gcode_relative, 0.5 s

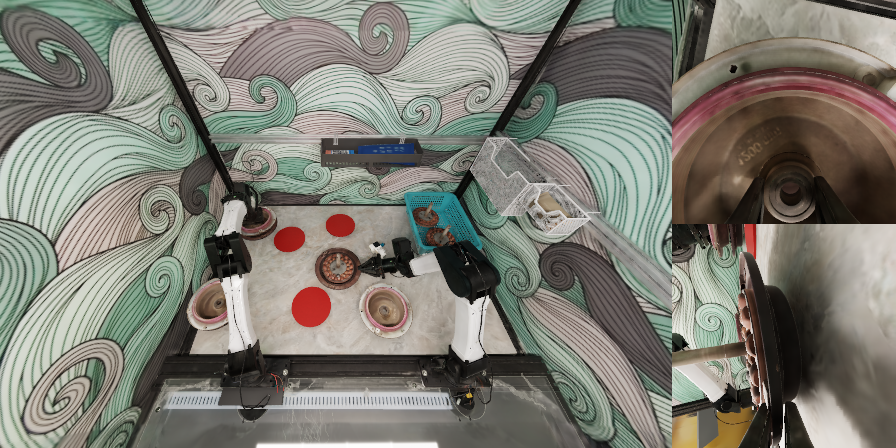R 346 -46 39, 3 95 -32, -2 -32 -95, 8. L 579 440 66, 39 9 -91, 23 -97 0, 37. Camera -55 60 795, 65 0 -76, 0 -100 0

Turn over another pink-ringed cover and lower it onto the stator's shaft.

T1 G91 G1 X0.9 Y2.1 Z0.1 A-0.6 B-0.6 C-0.3 S0.0
T2 G91 G1 X0.4 Y-0.4 Z0.3 A0.0 B0.2 C-0.1 S0.0
